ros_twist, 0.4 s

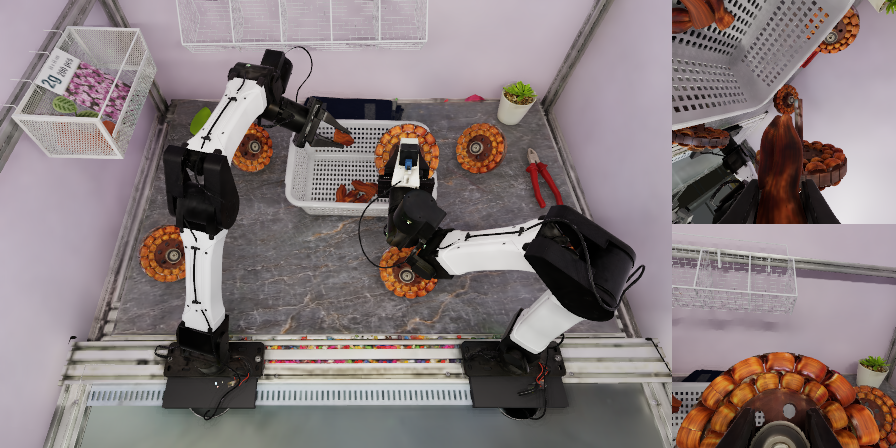R 342 -89 256, 99 -12 10, -12 -99 6, 31. L 410 42 228, -11 -88 -46, 63 -42 66, 24. Camera -189 42 872, 51 1 -86, 0 -100 -2

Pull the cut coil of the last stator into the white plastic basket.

right_twist: {linear: {x: -0.046, y: -0.015, z: -0.003}, angular: {x: 0.34, y: -0.06, z: 0.20}}
right_gripper: {position: 0.000}
left_twist: {linear: {x: 0.009, y: -0.060, z: -0.108}, angular: {x: 0.00, y: -0.09, z: -0.08}}
left_gripper: {position: 0.018}
